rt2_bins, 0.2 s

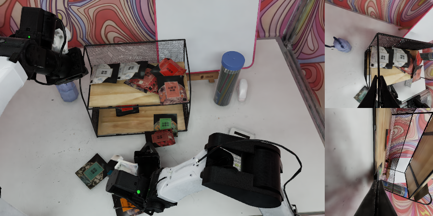R 256 19 46, 94 -6 -33, 33 4 94, 3. L 394 182 241, 51 -32 -80, 0 -93 37, 4. Camera -120 -1 790, 57 -3 -82, -6 -100 -1

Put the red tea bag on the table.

0 105 143 125 125 137 144 254 128 128 128 128 128 128 255
